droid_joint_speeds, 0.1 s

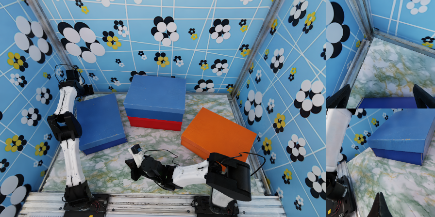R joints 74 92 35 37 8 26, 148 111 143, 40 85 -33, 78 -51 -37, 0. L joints 15 147 147 -52 -3 -5, 612 480 137, 57 21 -79, 36 -93 1, 93. Camera -120 -68 873, 64 2 -77, 2 -100 -1

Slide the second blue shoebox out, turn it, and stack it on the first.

[0.00, 0.00, 0.00, 0.00, 0.00, 0.00, 1.00, 0.00, -0.01, -0.06, 0.02, 0.00, 0.00, 0.01]
